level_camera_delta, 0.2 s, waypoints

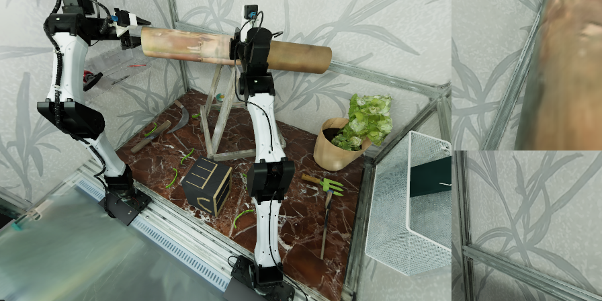R 48 255 691, -18 -21 96, 98 0 18, 20. L -259 266 717, 89 20 41, 9 81 -58, 46. Camera 782, 0 78 62, 100 0 0

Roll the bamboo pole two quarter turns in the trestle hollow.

R500500500500500500499 L508494496502499499501
